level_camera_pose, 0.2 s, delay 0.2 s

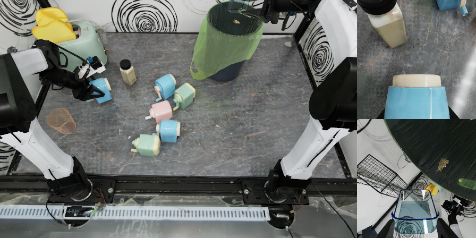R 210 375 610, -73 40 55, -20 65 -73, 53. L -298 629 484, 56 78 27, 45 -2 -89, 57. Camera 703, 0 87 49, 100 0 0
R552594402427540555480565427053 L425657371556578527545498411057

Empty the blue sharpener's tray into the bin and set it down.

R553592403427538557472559424050 L426662372556578527546498411040
